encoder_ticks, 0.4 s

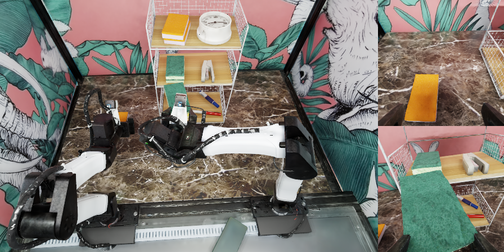R joints 75 102 83 -32 75 55, 262 39 272, 97 -10 -22, -12 -99 -8, 63. L joints -5 66 19 23 -4 -1, 345 281 136, 91 -2 -41, -2 -100 -1, 86. Camera -190 38 838, 57 -4 -82, -6 -100 0
2900,3209,2995,1680,2901,2674,63,1996,2801,2268,2311,1998,2038,86

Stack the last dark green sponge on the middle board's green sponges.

2889,3304,3195,1509,2934,2736,22,2095,2950,2198,2545,2112,2083,86
